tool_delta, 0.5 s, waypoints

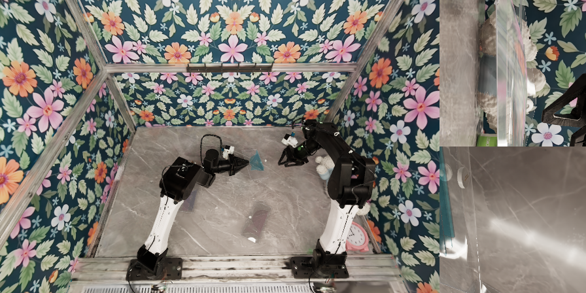R 286 766 510, -54 84 -4, 83 54 12, 41. L 124 811 545, 98 6 19, 5 -100 3, 9. Camera 902, 0 78 62, 100 1 0

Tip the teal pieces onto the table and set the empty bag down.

R515517494473505494499 L522480526537502499495
